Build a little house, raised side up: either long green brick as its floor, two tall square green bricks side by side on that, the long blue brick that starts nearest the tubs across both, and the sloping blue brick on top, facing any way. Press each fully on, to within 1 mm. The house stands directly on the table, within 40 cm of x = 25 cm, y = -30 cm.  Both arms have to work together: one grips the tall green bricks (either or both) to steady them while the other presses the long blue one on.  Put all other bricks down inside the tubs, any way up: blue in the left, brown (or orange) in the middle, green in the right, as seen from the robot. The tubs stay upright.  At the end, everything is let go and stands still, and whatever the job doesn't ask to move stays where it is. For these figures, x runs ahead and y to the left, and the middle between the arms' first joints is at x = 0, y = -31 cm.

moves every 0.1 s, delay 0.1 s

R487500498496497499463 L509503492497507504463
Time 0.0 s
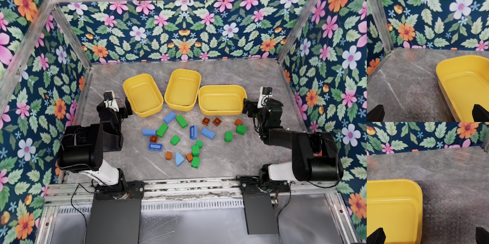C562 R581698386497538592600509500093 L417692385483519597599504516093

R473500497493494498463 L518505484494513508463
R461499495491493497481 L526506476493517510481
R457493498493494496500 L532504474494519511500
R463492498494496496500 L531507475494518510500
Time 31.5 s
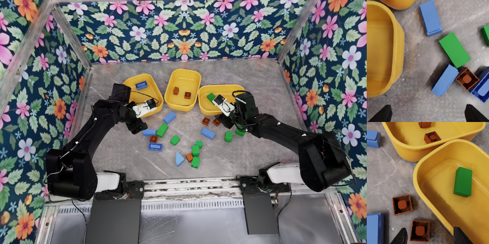C562 R538701371453567557566484574048 L451695357528591532548515414077

R501507500502505513500 L507530494500531506500
R499506503502505513500 L507527495500530506500
R497503504502504510500 L507519496500524503500
R495501505502503508500 L506518495499520502500
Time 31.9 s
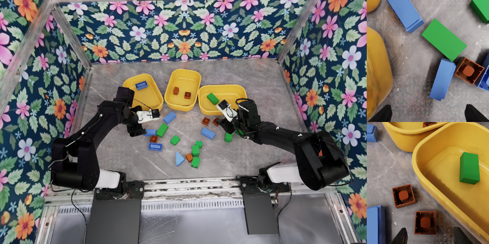C562 R541709368450565557571493570048 L451704356527593524519519404077

R495499506502502506500 L505517494497516502500
R496501505501502505500 L504518493496514502500
R497502503500501504500 L504516492495511501500
R497501502500501503500 L503514493495508500500
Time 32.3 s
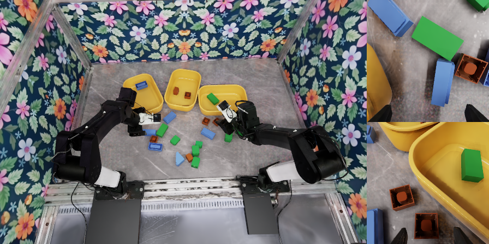C562 R540712368449564558573496568048 L452708357527594520504520402077

R497502502 L503514493494506500500
R498503502499500501500 L503515492493505500500
R498505501 L503515492492504499500
R498502501 L503511493493503499500
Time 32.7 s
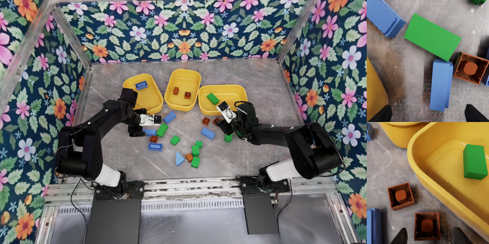C562 R540714368449564557573497568048 L452711357526595517499518402077

R498498502 L503508493494502499500
R498495502 L504504494496502498500
R498495502 L504503495496502498500
R498496502 L504503495496502498500
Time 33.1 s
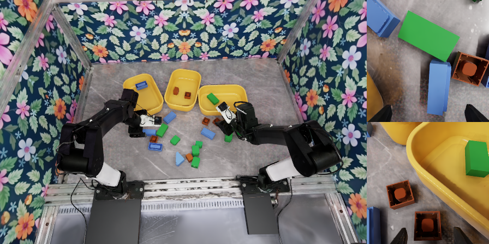C562 R540715368450565557573497568048 L452713356526595515499516401077

R498496502 L503503494496502498500
R498496502 L504503494496502498500
R498497501 L503501495497501498500
R499497501 L503500496497501498500
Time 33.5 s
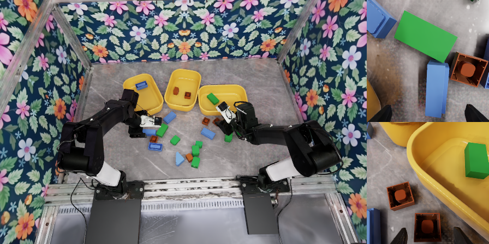C562 R540715369449564557573497568048 L452714356527596513497514401077

R499498501 L502499498
R499498501
R499498501
R499498501
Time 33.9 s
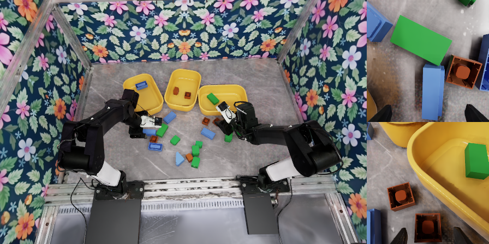C562 R540715369449564557573498568048 L453714355528595511497512401077

hold
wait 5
R499505502498500499509 L500500501501500501471
R499511502496499498509 L500500501501500501471
R498517503495499497505 L500506500498500501484
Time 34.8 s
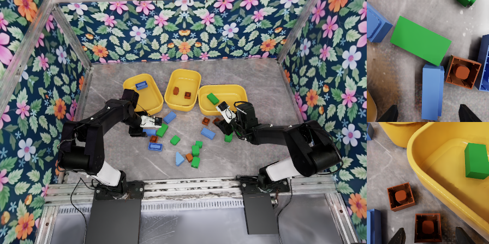C562 R540715369449564557573498568054 L453713355528595511497512401056

R498521503494499497500 L500512499496500501500
R498519502494498497500 L500516499495501502500
R498514503496498497500 L500515499495501502500
R498510503498498498500 L501511501497501501500
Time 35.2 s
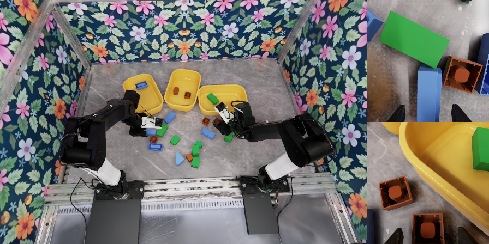C562 R540720370450569553573501568056 L453717354528596505497507400048

R498509501498498498500 L501508502
R499508499498498498500 L501507501499502501500
R499505500 L501508501498502501500
R499504500 L502509500497502501500
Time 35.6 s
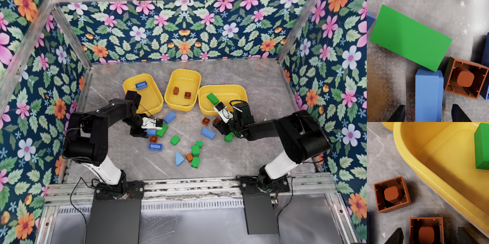C562 R539721370451570552573501568056 L453720354527596502496504400048

R499504499 L502509500497502501500
R500505498 L501506499
R500504498 L501503499
R500504498
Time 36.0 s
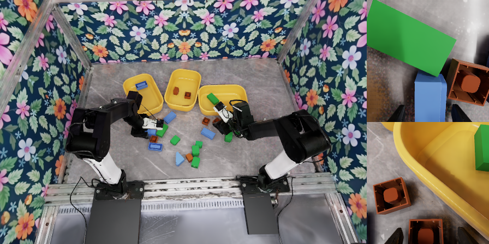C562 R539722371451570552573501569056 L453722354527596499495500400048

R500503499
R500502499
hold
hold
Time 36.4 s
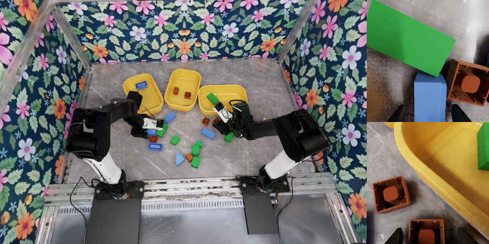C562 R539722370451571551572500569056 L453722354527596499495500400048

hold
hold
hold
hold
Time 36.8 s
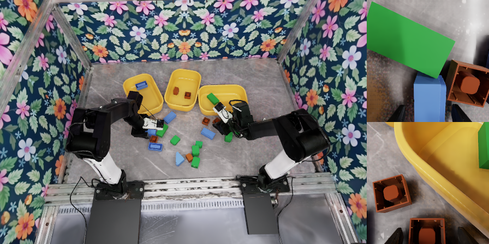C562 R539723370451571550572501569056 L453722354527596499494501400048

R500500500500500500460 L499501500500500501460
R500499500500500500460 L499501499500500501460
R500500500500500500463 L499501500500500501472
R500499500500500500471 L499500500500500501478
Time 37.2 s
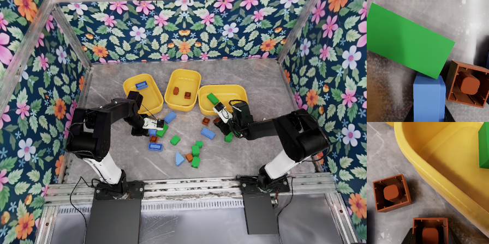C562 R539723370451571550572501569031 L453722354527596499494501400023

R500499500500500500471 L499501500500500501478
R500499500500500500471 L499500500500500501478
R500486500504501502490 L499490500504499500490
R500472500508502505490 L499480500507497499490
R500451500514503508490 L499466503510493498490
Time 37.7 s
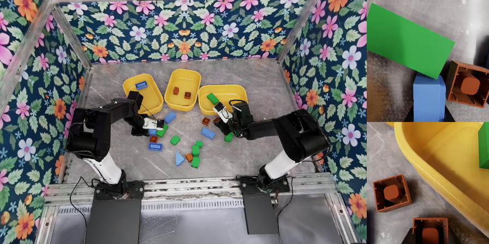C562 R539721370451570551572500569031 L453722354526596500494502400023

R501438498517505510490 L499455505510490497490
R499434499515505510490 L499454513505484498490
R498435501511505508490 L498455522501480498490
R491454512504504503490 L498465529499478498490
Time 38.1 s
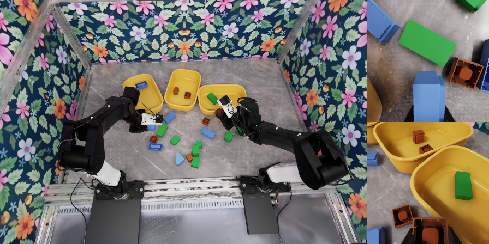C562 R538700372445553564574495568031 L453710357528595512502512401023

R486467524500503500490 L497476528498478498490
R484480528498503497490 L495490520495480498490
R484499530496504496490 L494495521495480499490
R482509531496504495490 L494493526497480498490
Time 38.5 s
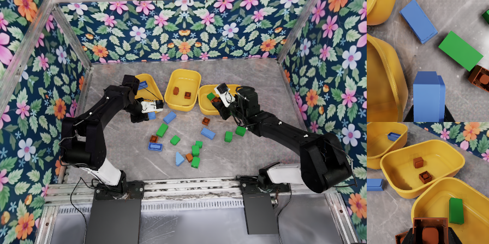C562 R532688378444550566573493568031 L454702366527595516519511402023

R483511532497504496490 L494493528499481498490
R482509534498503496490 L494493530499480498490
R481506536500503496490 L494494531499479498490
R483504533501503497490 L495494529500481499490
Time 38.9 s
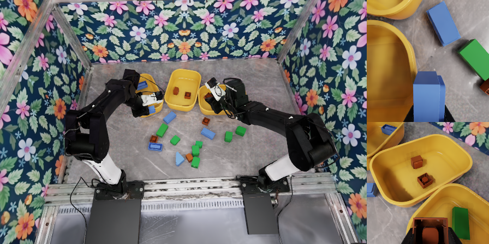C562 R525692388446557563573493568031 L454702374525595518534508406023

R482507533500503496490 L494495529500480498490
R482509533500503495490 L494495530500479498490
R484506530500502495490 L494495528501481498490
R483508530500502495490 L493494529501480498490
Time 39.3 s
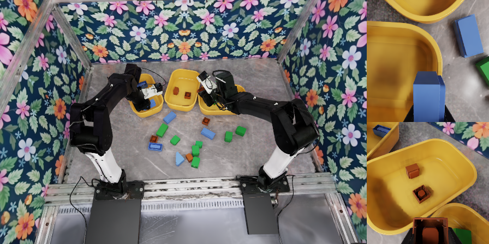C562 R517695398448559562572492568031 L454702381523595520549506413023

R483510531500502494490 L493494531501478498490
R486509526500502495490 L493494528501481499490
R485511526499502494490 L493496529501479499490
R484512527499502493490 L493497529500478498490
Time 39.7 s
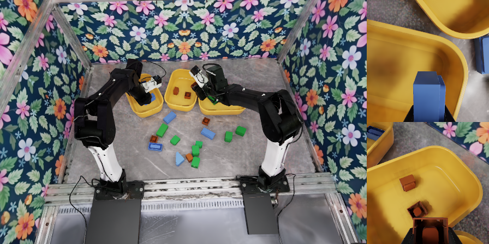C562 R511697406450562561572490569031 L453701389520595523562505422023

R480512534499501493490 L493498533500475498490
R480515534499501492490 L493499533500474498490
R483518530497501492490 L492503530500473498490
R484518528497501491490 L493506527500473498490
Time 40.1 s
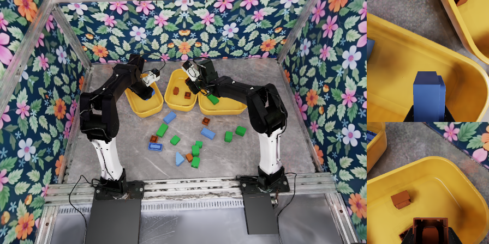C562 R504699416452564560571488569031 L453702396517595525575504434023

R485518525497501491490 L493510522500472498490
R486519523497501491490 L495513519501472498490
R488523519497501491490 L495513516502472498490
R490526518497501492490 L496514514503473497490
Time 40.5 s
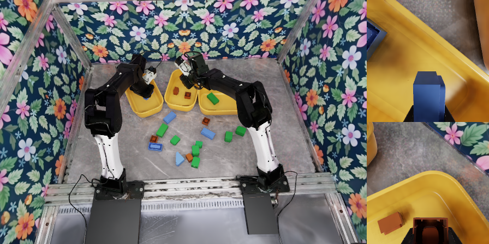C562 R496703426455568558569485570031 L451708401511596525590501456023

R495530511497501493490 L498516510503473497490
R499531506497502494490 L498519507502474498490
R502524502498502495490 L497515507502480499490
R501519502499502496490 L497512507501486499490
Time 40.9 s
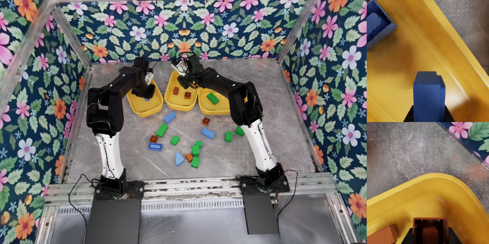C562 R494710430458571556568484571031 L451712403508596527597499476023

R500514503500501497490 L496510507501491500490
R500513503500501497490 L496510506501493500490
R500513503500501497490 L497508506501495501490
R500514502500501497490 L497507506501496501490
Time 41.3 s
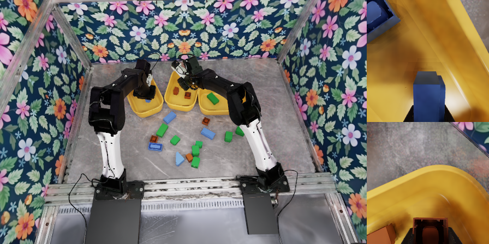C562 R494714430459573554568485572031 L451716403505596526599498485023

R500514502500501497490 L497507506501497501490
R500514502500502497490 L498507506
R500515502500502497490 L498506506
R500512502 L498503507502498501490
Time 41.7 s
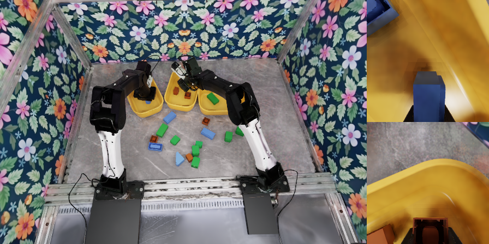C562 R494717429460574554568485572031 L451718403505597524599499486023

R500509502 L498502506
R500506502 L498502505
R500504503 L498500505
R500504503 L498498506502498500490
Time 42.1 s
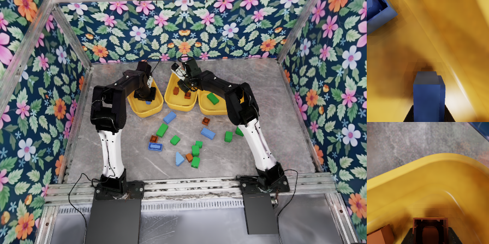C562 R494719429461575553568485572031 L451720403505597524599499486023

R500504502 L498498506502498500490
R501504501 L498498506502498500490
R501502501 L499498506
L499497505
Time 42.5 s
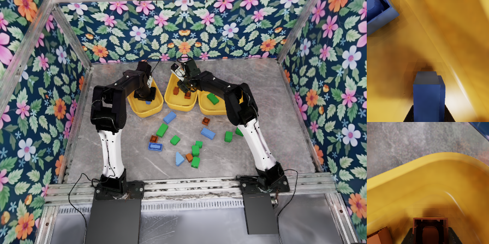C562 R494719430462575554568483571031 L450720403504597524599499487023

L499498503
L499499502
hold
hold
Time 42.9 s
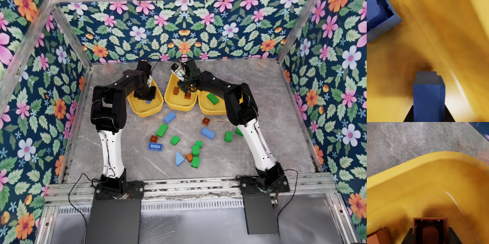C562 R494720430463575554568483571031 L450719404504597525599499488023

hold
R500500500500499501518 L500500500500500500518
R500499500500499501518 L500500499500500500518
R500486500502500502517 L500492500502500500516
R500473500503500503500 L500484499504500500500
R501453497501506504500 L500470499505500499500
